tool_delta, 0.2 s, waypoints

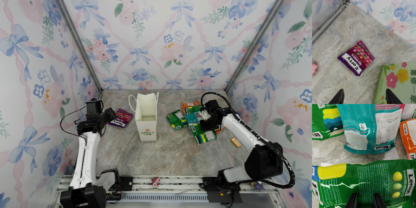R 312 762 407, -9 98 19, 98 5 18, 24. L -266 644 428, -2 71 71, 85 -36 39, 62. Camera 887, 1 78 62, 100 -1 0

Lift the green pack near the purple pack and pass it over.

R498500495499500499498 L497499497501499500501
